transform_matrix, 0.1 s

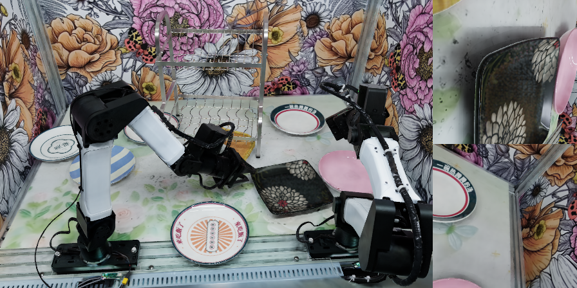R 257 -364 232, 92 -21 -33, 0 -84 54, 93. L 213 -85 66, 29 -78 -55, 12 -54 83, 32. Camera -556 42 763, 79 -4 -61, -6 -100 -1
right matrix: 0.390 -0.003 0.921 0.257 0.499 -0.840 -0.214 -0.364 0.774 0.543 -0.326 0.232; gripper: 0.093
left matrix: 0.949 0.117 0.294 0.213 0.309 -0.544 -0.780 -0.085 0.069 0.831 -0.552 0.066; gripper: 0.032

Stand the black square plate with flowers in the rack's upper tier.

right matrix: 0.391 -0.002 0.921 0.257 0.499 -0.840 -0.214 -0.364 0.773 0.543 -0.327 0.232
left matrix: 0.948 0.114 0.296 0.215 0.310 -0.534 -0.787 -0.094 0.068 0.838 -0.542 0.037
